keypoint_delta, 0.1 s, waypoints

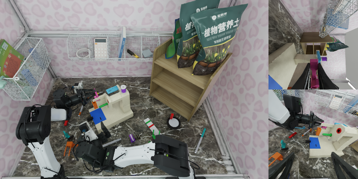R -212 704 339, -34 27 90, 90 -19 40, 94. L -246 708 573, 88 -1 48, 0 -100 -2, 17. Camera 879, -1 77 64, 100 1 0

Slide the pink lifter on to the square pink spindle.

R500500500500500499500501499 L500485497503521497497484507
